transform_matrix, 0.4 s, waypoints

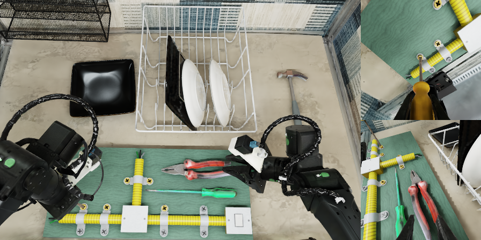R 229 -152 144, 28 80 -54, 92 -38 -9, 30. L 145 223 190, -1 1 -100, -65 -76 0, 24. Camera 14 -6 881, 42 -3 -91, -3 -100 2
right matrix: 0.273 0.921 0.278 0.229 0.472 -0.380 0.796 -0.152 0.839 -0.086 -0.538 0.144; gripper: 0.030
left matrix: 0.757 -0.654 -0.008 0.145 -0.654 -0.757 0.006 0.223 -0.010 0.000 -1.000 0.190; gripper: 0.024

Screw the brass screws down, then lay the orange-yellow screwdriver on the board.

right matrix: 0.273 0.921 0.278 0.229 0.471 -0.380 0.796 -0.152 0.839 -0.086 -0.538 0.144
left matrix: 0.232 -0.973 -0.003 0.146 -0.973 -0.232 0.004 0.224 -0.005 0.002 -1.000 0.183; gripper: 0.000
